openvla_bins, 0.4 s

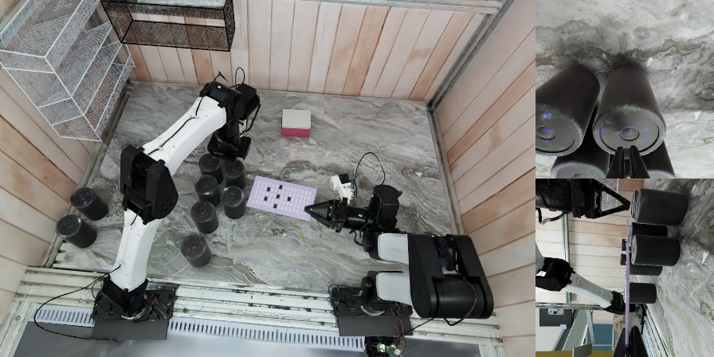R 108 81 815, -97 -17 18, 9 43 90, 1. L -101 -45 886, -3 52 85, 97 23 -11, 5. Camera 871, 1 -49 -87

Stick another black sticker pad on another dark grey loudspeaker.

128 128 128 129 128 128 0 128 129 129 128 127 128 0
